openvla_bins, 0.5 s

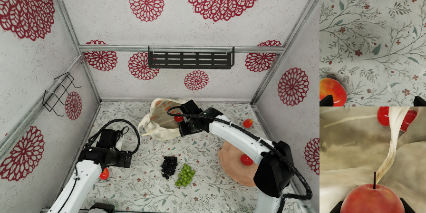R 137 117 800, -13 29 95, 96 -20 19, 58. L -188 241 727, 7 33 94, 99 9 -11, 93. Camera 818, -1 -70 -71

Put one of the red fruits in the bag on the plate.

227 174 106 125 126 112 49 128 128 128 128 128 128 255
